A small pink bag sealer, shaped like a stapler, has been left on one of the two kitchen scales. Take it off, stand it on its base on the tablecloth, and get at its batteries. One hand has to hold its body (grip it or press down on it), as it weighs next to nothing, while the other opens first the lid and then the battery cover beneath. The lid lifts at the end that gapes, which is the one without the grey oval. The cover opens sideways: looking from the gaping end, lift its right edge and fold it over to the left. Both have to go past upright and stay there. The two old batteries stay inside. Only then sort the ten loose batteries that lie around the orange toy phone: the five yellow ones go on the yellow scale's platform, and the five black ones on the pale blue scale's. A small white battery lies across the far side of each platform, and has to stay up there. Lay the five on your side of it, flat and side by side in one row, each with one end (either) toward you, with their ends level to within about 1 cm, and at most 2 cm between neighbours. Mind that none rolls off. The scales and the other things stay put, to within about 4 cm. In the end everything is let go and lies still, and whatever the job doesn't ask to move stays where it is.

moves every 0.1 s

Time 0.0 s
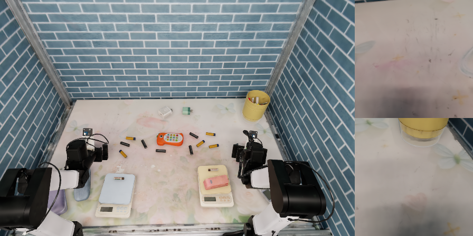C549 R580699379528545585596490474094 L407695381492546588599510504094

R497492498496494497495
R495484496492487494495
R491475495490481491494
R489471496489478490494
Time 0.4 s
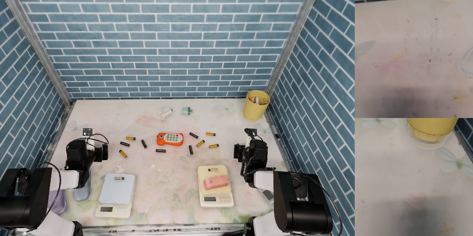C549 R579695378523548585597485482088 L407695381492546588599510504094

R485480492486476490494
R483489487483475489494
R481495483482474489494
R479495483482474489494
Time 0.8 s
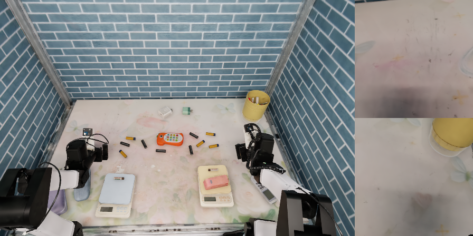C549 R575687375509557581596472509079 L407695381492546588599510504094

R478495481483474489494
R477495480484474490494
R475497477484474490494
R474499476485474490494
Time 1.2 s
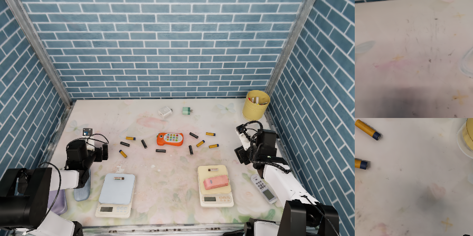C549 R570686370498569572587466535070 L407695381492546588599510504094

R473499475485474490494
R472499475485474490494
R472498475486474490494
R473498475486475490495
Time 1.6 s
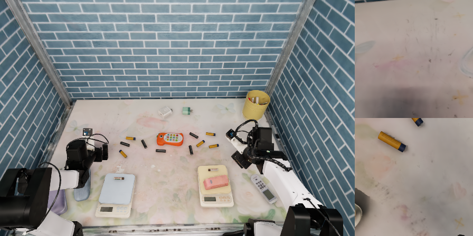C549 R562687364490579560572464560062 L407695381492546588599510504094

R474498474486475490500
R475498474486475490500
R477499473485476489500
R478501472484476489500
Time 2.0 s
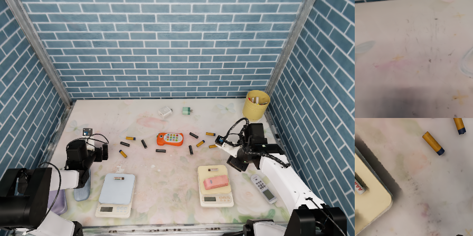C549 R554686358484587547550466580061 L407695381492546588599510504094

R480502472484477488500
R482502472485477488500
R483501472485478488500
R484500472485478488500
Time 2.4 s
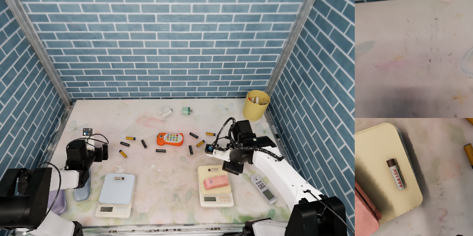C549 R546686351485594531526474593061 L407695381492546588599510504094

R485499473484478488500
R486499474484478487500
R487499474485479488500
R489499474487481489500
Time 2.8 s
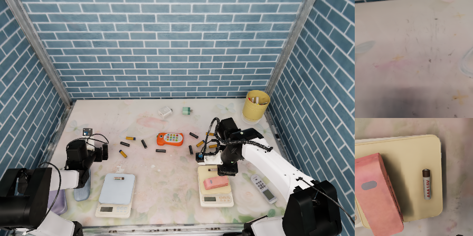C549 R540686345490598516502484599061 L407695381492546588599510504094

R492499476488484490500
R498498482491490493500
R499498485492492494500
R499497486493493494500
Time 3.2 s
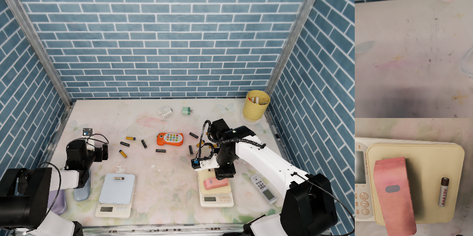C549 R537687342494599509490491599061 L407695381492546588599510504094

R496497486493492495500
R496497487494492495500
R497497487494493495500
R497497487493493495500
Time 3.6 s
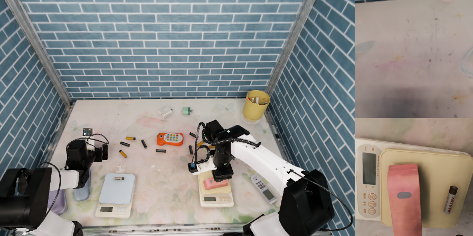C549 R535687339497600505483495598061 L407695381492546588599510504094

R499497489494494495500
R501497491495496496500
R503497492496497497500
R503496493497498497500
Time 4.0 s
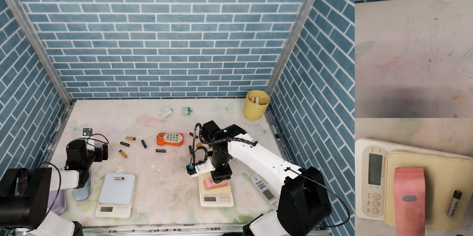C549 R534687338498600502480497598061 L407695381492546588599510504094

R503496494497498497500
R503496494497498497500
R503497495497499498500
R502499496
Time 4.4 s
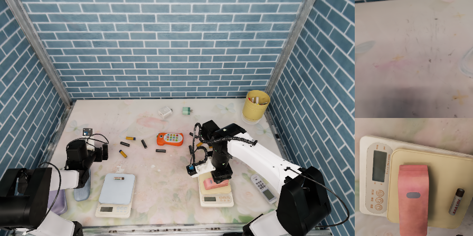C549 R535686338500600501479499598061 L407695381492546588599510504094

R501500497
hold
hold
hold
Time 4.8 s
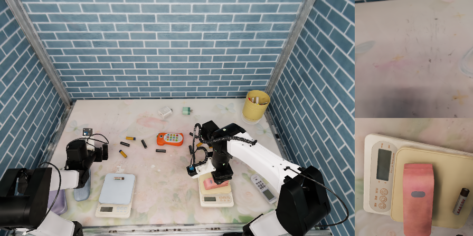C549 R535686337501600499479501598061 L407695381492546588599510504094

hold
R501513502
R502526503501502500500
R503537503
R504543503
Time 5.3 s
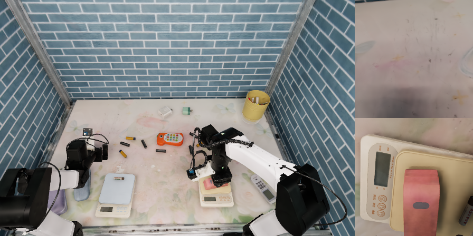C549 R535693336502600498478502598061 L407695381492546588599510504094

R502539505501502501500
R500536507502502502500
R500525507503502502500
R499515505503502502500
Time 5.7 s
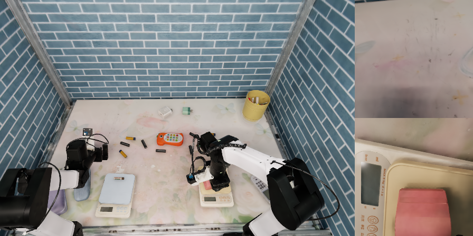C549 R535702337502600498479502598061 L407695381492546588599510504094

R500507504502502502495
R501505502501502501495
R502505499500502501494
R503505499500502500494
